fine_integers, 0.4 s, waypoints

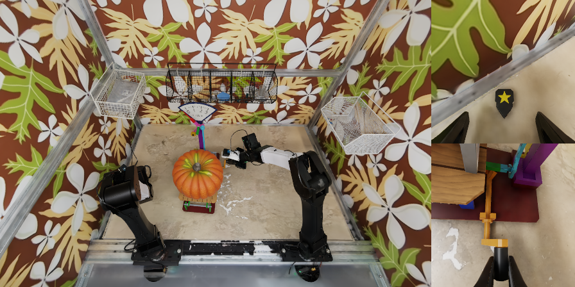R 417 -14 58, 24 62 -75, 97 -9 23, 15. L 325 511 30, 51 70 -50, 81 -59 0, 75. Camera -118 66 881, 63 0 -78, 0 -100 0
41706,-1395,5774,-19141,-18907,-9350,1514,32539,51059,2951,-21265,-10829,-12337,7464

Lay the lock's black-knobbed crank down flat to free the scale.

42695,-1320,5247,-19042,-18000,-7865,1376,32552,51041,2950,-21287,-10805,-12323,7506
